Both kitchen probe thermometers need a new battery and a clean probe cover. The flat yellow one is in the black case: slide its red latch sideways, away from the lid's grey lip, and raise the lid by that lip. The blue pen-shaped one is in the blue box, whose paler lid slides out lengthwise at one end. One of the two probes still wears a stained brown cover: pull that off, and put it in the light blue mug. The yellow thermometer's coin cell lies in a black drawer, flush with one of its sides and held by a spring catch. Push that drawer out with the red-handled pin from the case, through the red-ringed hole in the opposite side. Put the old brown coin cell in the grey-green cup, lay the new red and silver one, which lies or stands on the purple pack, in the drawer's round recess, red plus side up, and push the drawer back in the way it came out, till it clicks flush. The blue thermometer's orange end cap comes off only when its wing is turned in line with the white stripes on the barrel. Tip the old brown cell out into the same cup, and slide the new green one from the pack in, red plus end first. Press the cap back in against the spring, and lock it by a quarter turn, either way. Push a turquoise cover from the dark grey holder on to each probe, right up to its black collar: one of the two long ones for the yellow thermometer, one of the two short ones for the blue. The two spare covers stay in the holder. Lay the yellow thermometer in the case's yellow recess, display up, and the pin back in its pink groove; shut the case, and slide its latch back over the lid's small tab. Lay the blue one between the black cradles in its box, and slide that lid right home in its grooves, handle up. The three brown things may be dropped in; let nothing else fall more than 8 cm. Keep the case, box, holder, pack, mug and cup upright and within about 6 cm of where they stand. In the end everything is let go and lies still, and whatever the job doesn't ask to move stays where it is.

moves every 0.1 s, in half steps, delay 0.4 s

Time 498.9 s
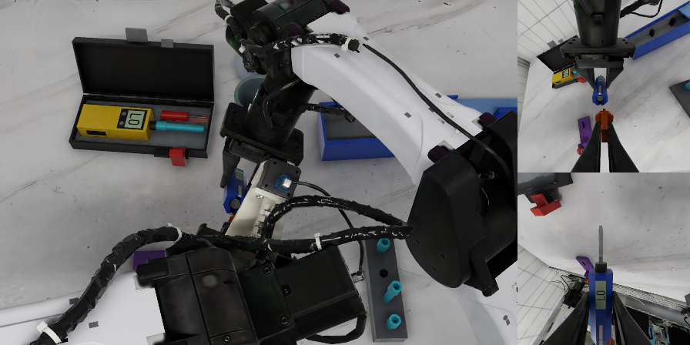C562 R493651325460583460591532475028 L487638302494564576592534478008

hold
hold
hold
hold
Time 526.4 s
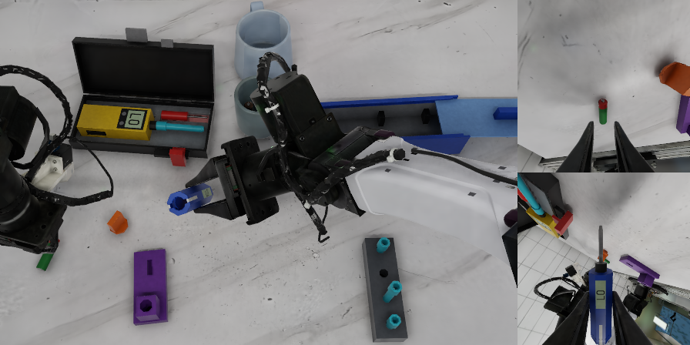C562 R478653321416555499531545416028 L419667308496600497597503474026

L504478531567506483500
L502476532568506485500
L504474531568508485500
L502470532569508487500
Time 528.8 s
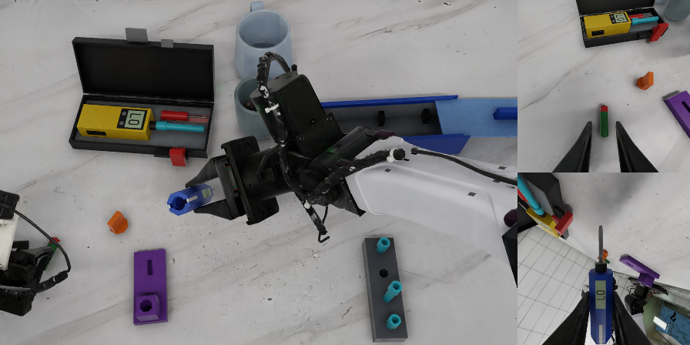C562 R478653321416555499531545416028 L418670307517568571597502475031

L501504497
hold
hold
hold
L499510498
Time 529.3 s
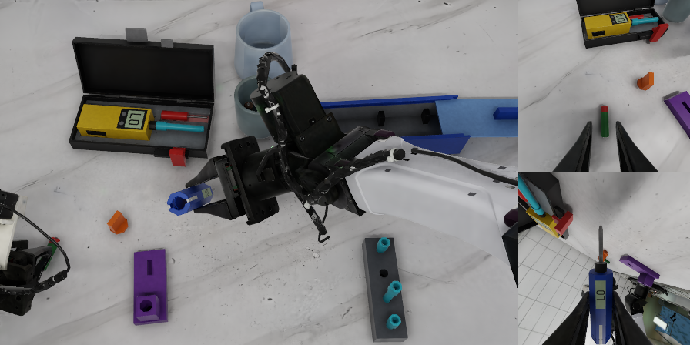C562 R478653321416555499531545416028 L418670307517568571597501475031

L498518496
L498524496
L497520499
L496506506
L495502509505500502500
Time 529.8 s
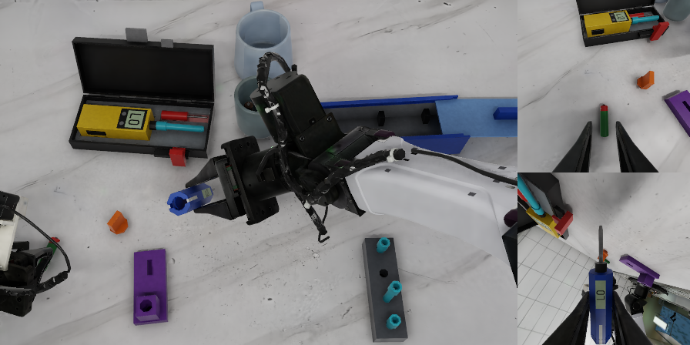C562 R478653321416555499531545416028 L418671307517569571597501475031

L494504510506500504500
L495506507
L495508504
L496506506
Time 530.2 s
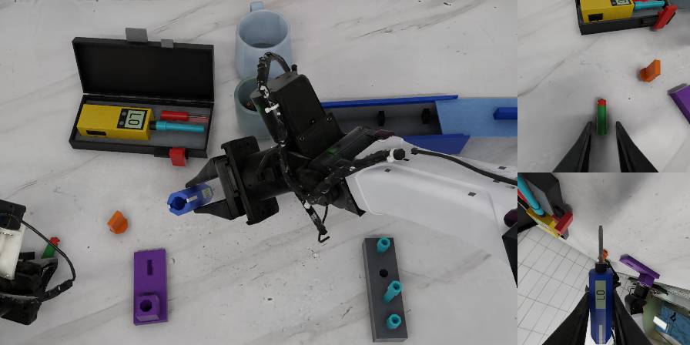C562 R478653321416555499531545416028 L418675305518570569597500475031

L496506506
L496504506503500501500
L496498506
L495496504
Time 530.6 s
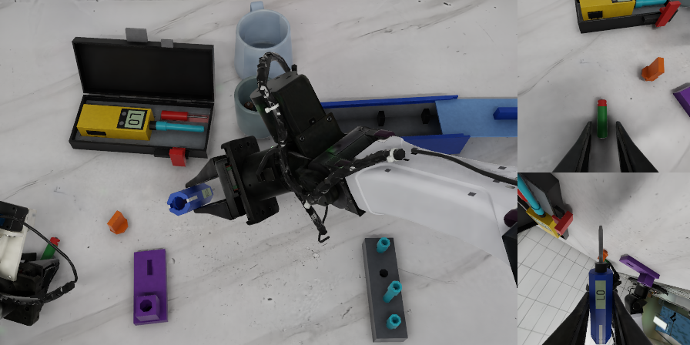C562 R478653321416555499531545416028 L418677305518570570597500475031

L497498504
L497496504501500502495
L497498504501500502495
L497498504501500502490
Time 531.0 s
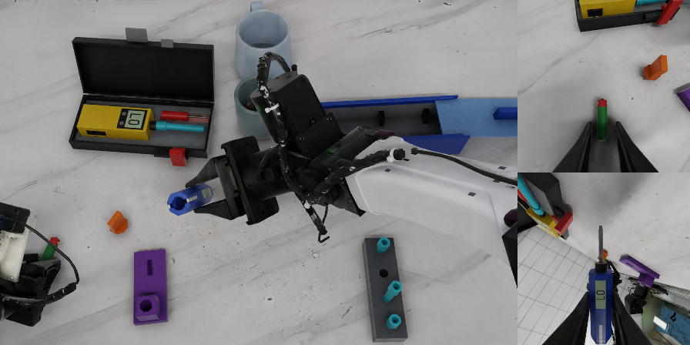C562 R478653321416555499531545416028 L418678306518569570597501475031

L497498504501500502490
L497498504500500500490
L499496503500500500491
L499496503500500500492
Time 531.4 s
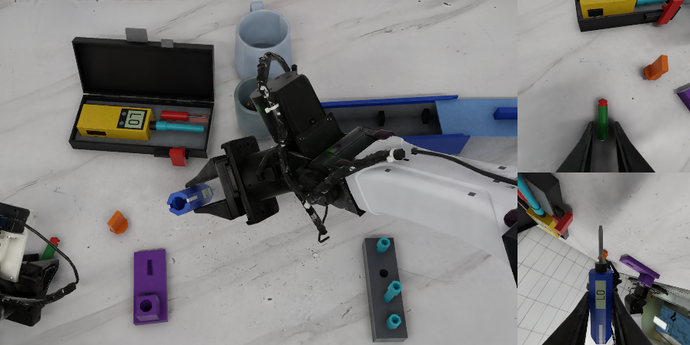C562 R478653321416555499531545416028 L418678306517569570597501475027

L498496501500500500493
L498496501500500500495
L500498500500500500495
L501496502500500500505
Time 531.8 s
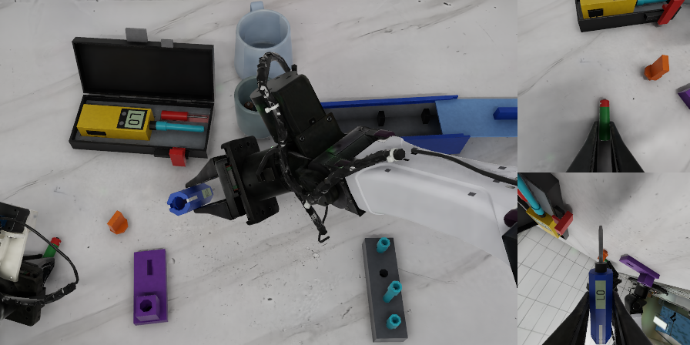C562 R478653321416555499531545416028 L418678306517569570597501475014

hold
hold
hold
hold
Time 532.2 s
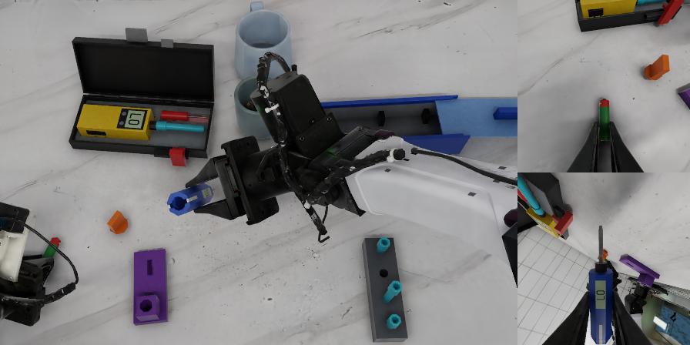C562 R478653321416555499531545416028 L418678306517569570597501475013

hold
hold
hold
hold
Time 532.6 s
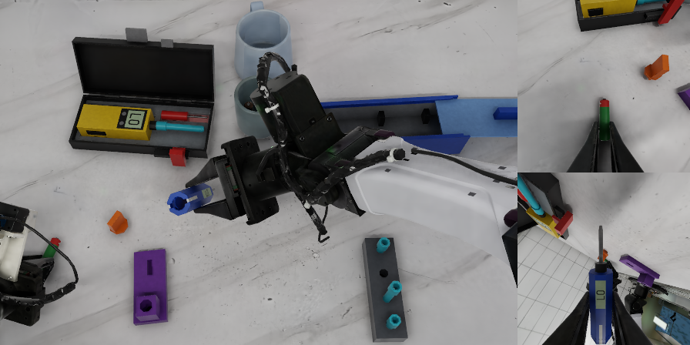C562 R478653321416555499531545416028 L418678306517570570597501475013

L501480493495496498500
L504462485488494497500
L525438483477492498500
L548436475461490497500
L570444462444488494500
L573452454434480496500
L573456449430478498500
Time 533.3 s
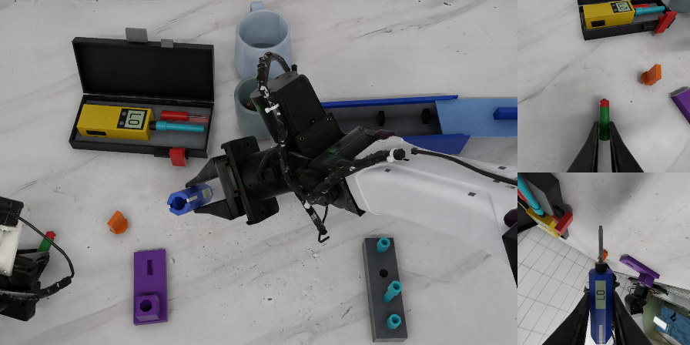C562 R478653321416555499531545416028 L418672307516569571597502476013

L569456449429476501500
L564454449428476503500
L564446449431476504500
L567442450432478506500
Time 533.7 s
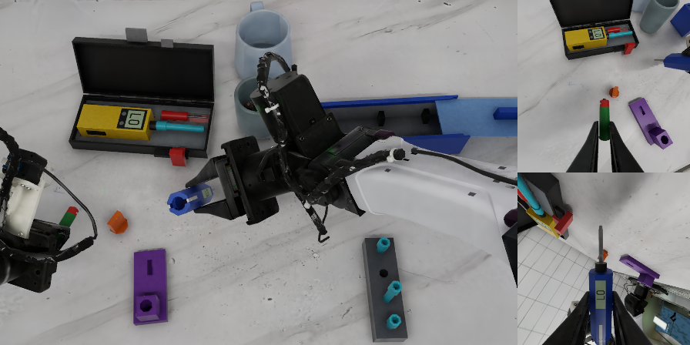C562 R478653321416555499531545416028 L433654308521578559596495472013

L566444448432480506500
L564448454435484507500
L564452458438486505500
L544484468452490505500
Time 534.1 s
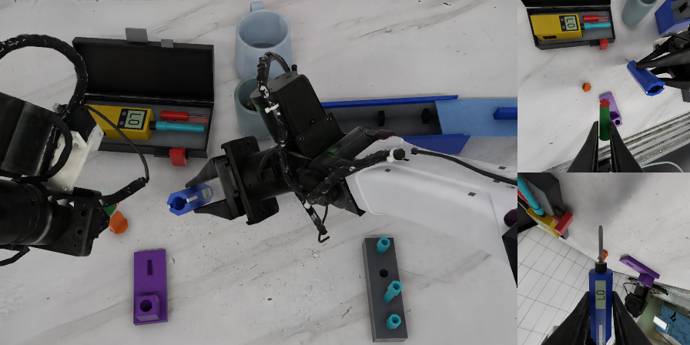C562 R478653321416555499531545416028 L449640305522591535596486478013

L525510473463492507500
L507528477473494508500
L504524485479496508500
L504522494487498504500
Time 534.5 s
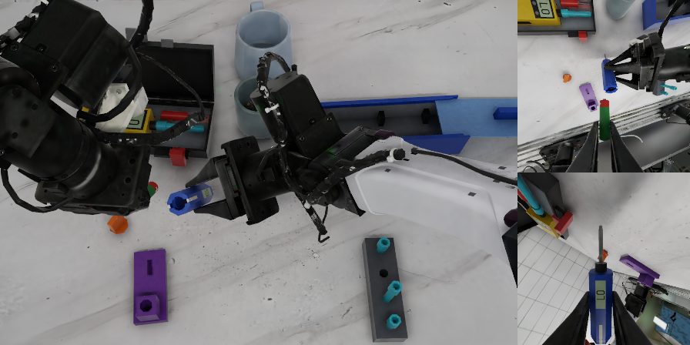C562 R478653321416555499531545416028 L463627304522597515597480485013

L503524496488498503500
L501526497489498505500
L503532501489498505500
L502534504491498504500
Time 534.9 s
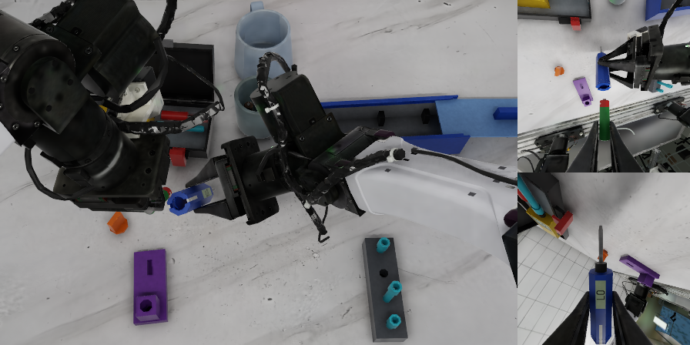C562 R478653321416555499531545416028 L466627303520598506598480489013

L501530502491498504500
L498528496491498504500
L496528491489500505500
L495528489487500506500
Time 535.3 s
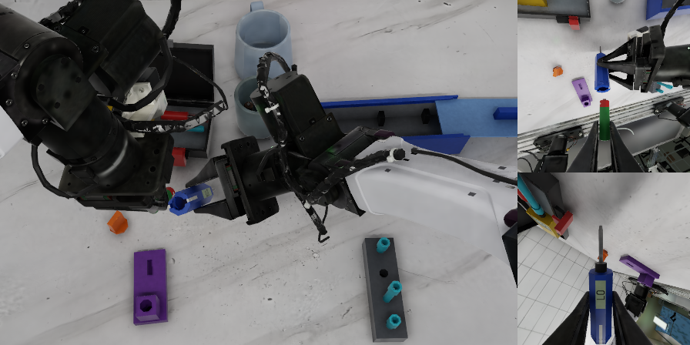C562 R478653321416555499531545416028 L467628304520598505598480490013

L494526487487500506500
L494526487488500508500
L495524489490500507500
L496514491493498503500
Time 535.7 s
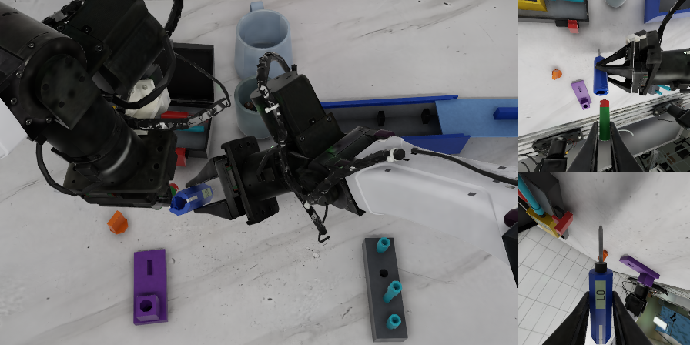C562 R478653321416555499531545416028 L467629305521598506597480490013

L495506494
L496500495
L498498496
hold
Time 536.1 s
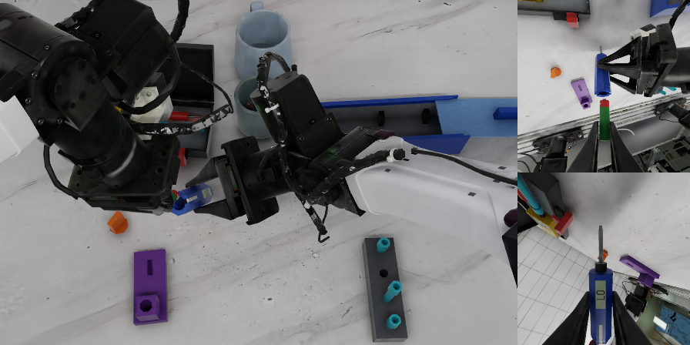C562 R478653321416555499531545416028 L467631304519598503598481490013

hold
hold
hold
L501504502501500502500
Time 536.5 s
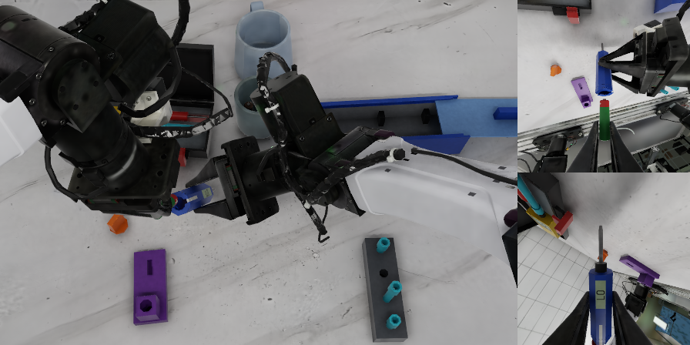C562 R478653321416555499531545416028 L467632304518598501598482491013

L504508505499498503500
L504512505500496504500
L506516508498496505500
L505514506
L503512507
L503506507
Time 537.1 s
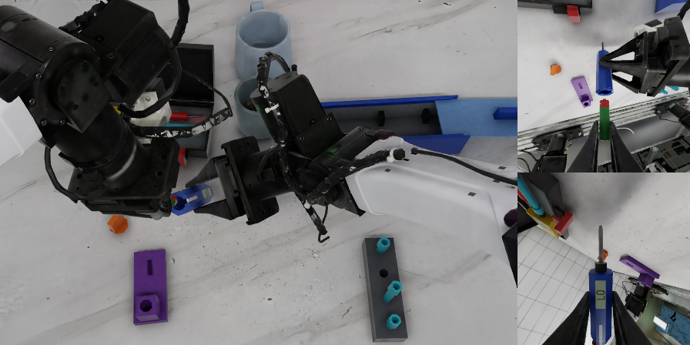C562 R478653321416555499531545416028 L467632303518598501598482492013

L503504507
L502504508
L502504508
L503504505
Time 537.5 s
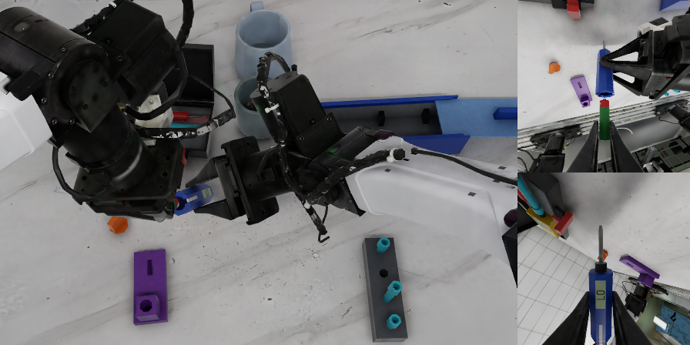C562 R478653321416555499531545416028 L467633303517599499598483494013

L503502505
L500502504
hold
hold
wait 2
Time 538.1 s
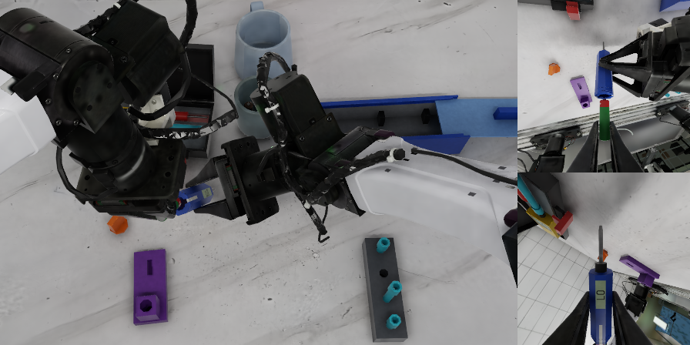C562 R478653321416555499531545416028 L468634304517599500598483493013

hold
L501506502
L503510505
L503516507
L503518507
L503512505
L502504504
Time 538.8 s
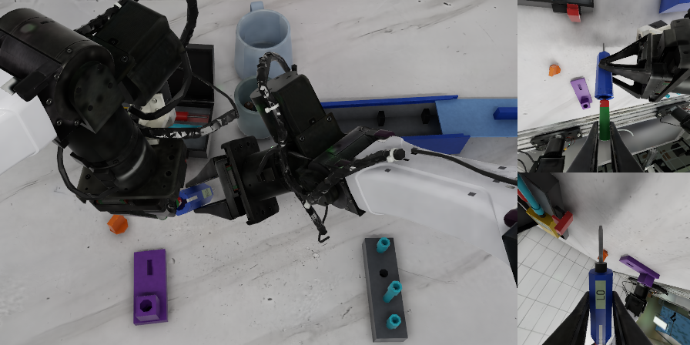C562 R478653321416555499531545416028 L468634304516599500598484493013

L503502501
L501504497
L500506496
L499506494
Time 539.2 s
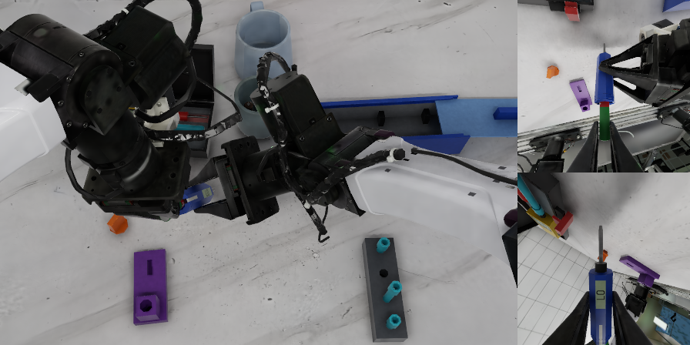C562 R478653321416555499531545416028 L468636305516599499599484493013

L498502492494502501500
L495498489489504501500
L496496491483504502500
R498496501 L497494493479506501500
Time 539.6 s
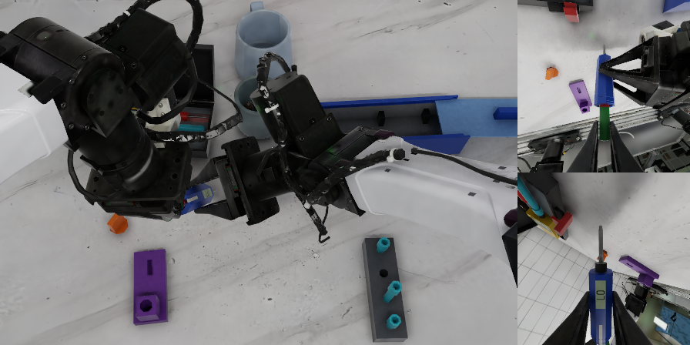C562 R478653321417555499531544416028 L469638305516599500598484493013

R498496501 L497492493474506501500
R498496501 L495490494474506501500
L497492495479506499500
L498492496484506499500
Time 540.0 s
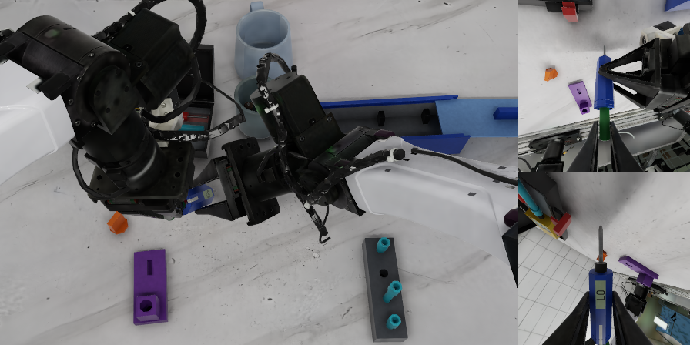C562 R478653321417556499531544416028 L469638306515599498599484493014

L497492495488504497500
L499494498492504497500
L500498500494502496500
L501500502494502496500
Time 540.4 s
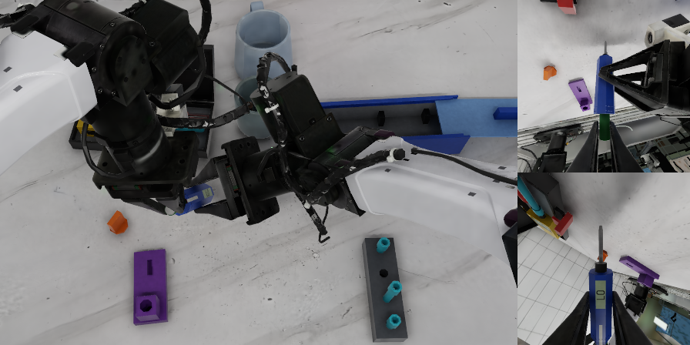C562 R478653321417555499531545416028 L469638308514598488599486493013

L501500502495502498500
hold
L499494498
L498492496
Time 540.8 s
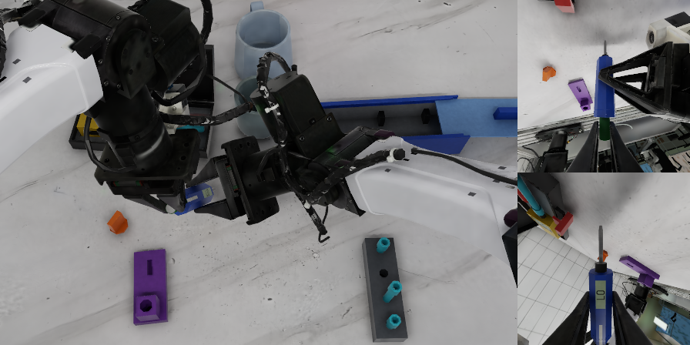C562 R478653321417555499531545416028 L469639308513598486599485493013

L498492496
L498492496
L501494497
L501496497
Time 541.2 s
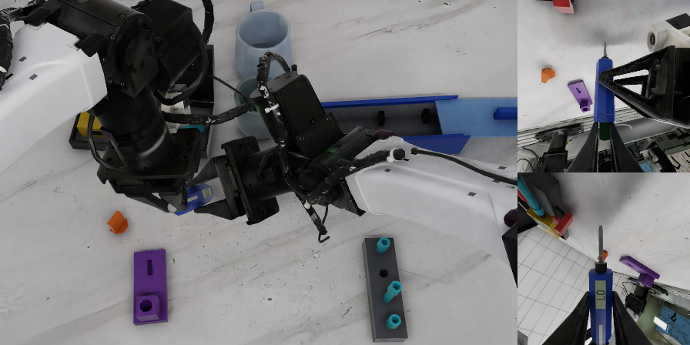C562 R478653321416555499531545416028 L469640309513598485599485493013

hold
hold
hold
hold
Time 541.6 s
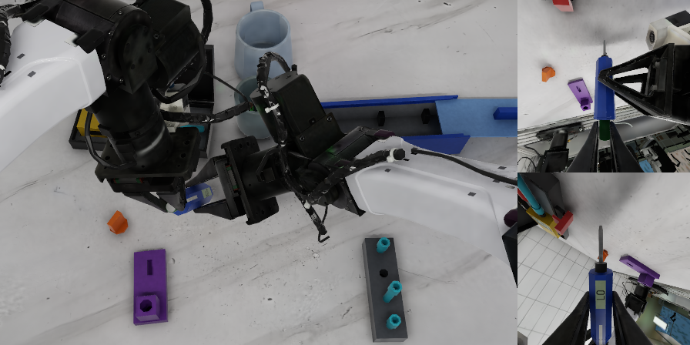C562 R478653321416555499531545416028 L469639309514598484599485492014

L501500502499500498514
L501500502499500498513
L501500502500500500508
hold
hold
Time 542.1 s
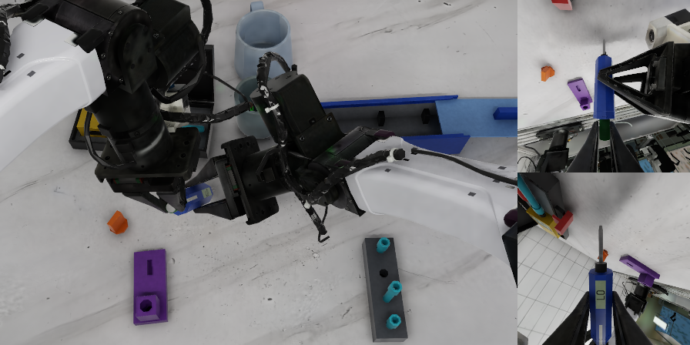C562 R478653321416555499531545416028 L469639309514598483598485492016

hold
hold
hold
L499500498
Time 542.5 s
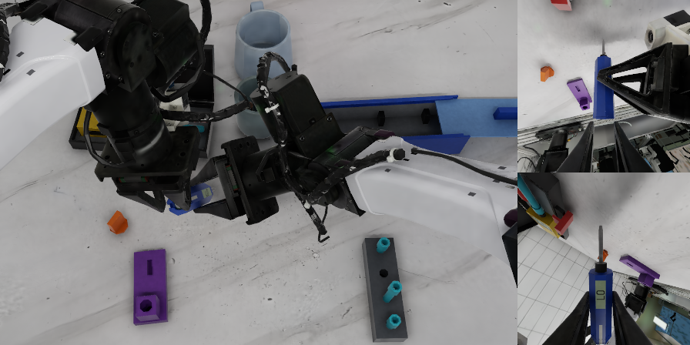C562 R478653321416555499531545416028 L469639309515597483598484492026

L498500496
L489476481
L482452467501502502500
L453454471508512503500
L426460484517520503500
L425472492519522502500
L418504504519524507500
L423530515518528509500
L426542522520528508500
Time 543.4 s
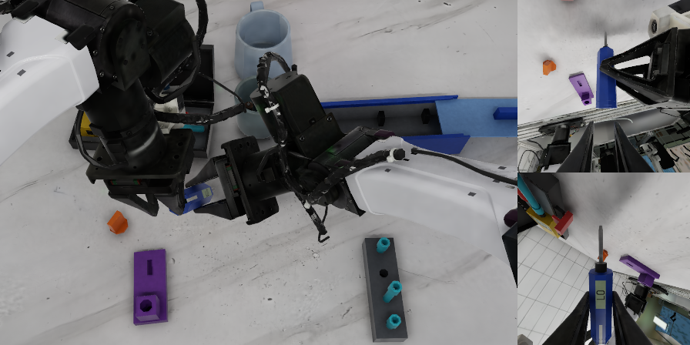C562 R478653321416555499531545416028 L468636306513597481598485491026

L439552536524528508505
L452558543528530507505
L467550542527528505500
L475554545527526505500
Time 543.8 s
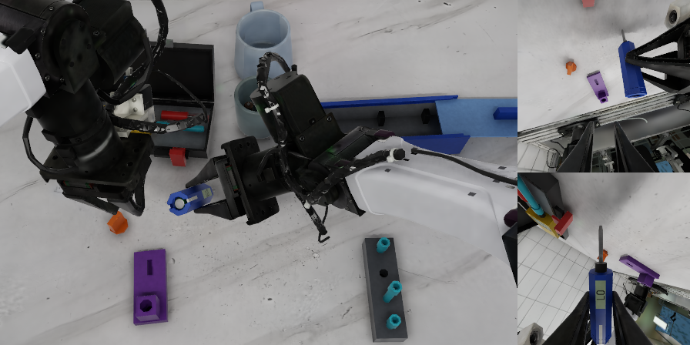C562 R478653321416555499531545416028 L454637307510599486597488480026

L478552546527524505500
L481552543524520504500
L484540536520516504500
L486534531517512503500
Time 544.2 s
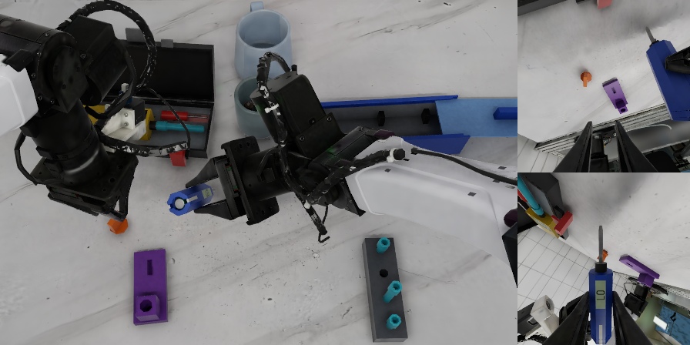C562 R478653321416555499531545416028 L447647311504600491594493467030

L488534526513510505500
L487536519511510504500
L488532517508508503500
L487530515506506504500
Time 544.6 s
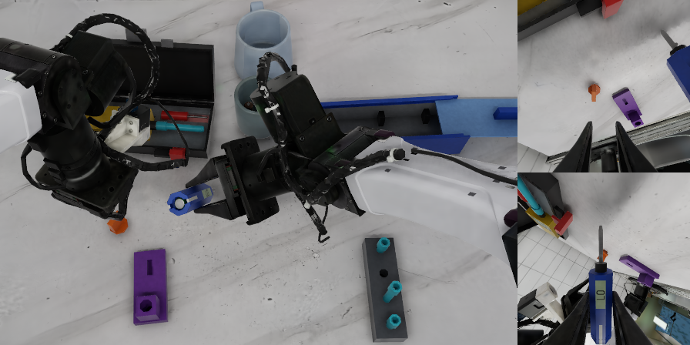C562 R478653321416555499531545416028 L444654316502600499591497458030

L489526514506506504500
L487528511506506504500
L488524508504504505500
L488518503
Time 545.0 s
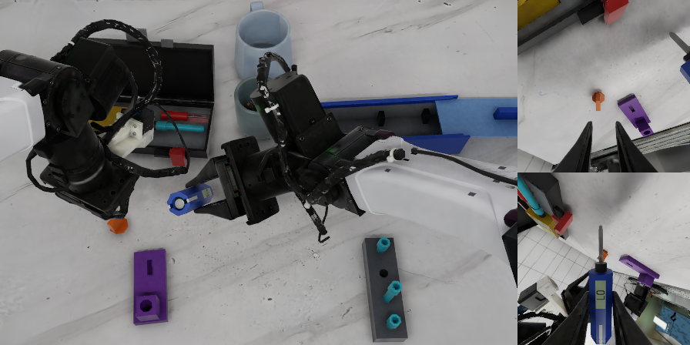C562 R478653321416555499531545416028 L443658318501600502589500454030

L491512500501500502500
L492510497
L492510497
L492510497
